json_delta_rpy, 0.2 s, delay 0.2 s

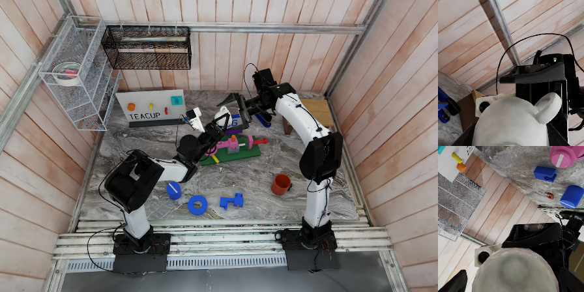R 384 0 261, -10 90 -42, -78 -33 -54, 89. L 382 3 257, 75 -62 23, -48 -25 84, 61. Camera -180 50 950, 54 -3 -84, -3 -100 2

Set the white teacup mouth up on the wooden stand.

{"right": {"position": {"x": -1.1, "y": 0.4, "z": 1.7}, "rotation": {"roll": 0.1, "pitch": -0.2, "yaw": 0.0}, "grip": 0.90}, "left": {"position": {"x": 0.5, "y": 0.1, "z": 0.9}, "grip": 0.59}}
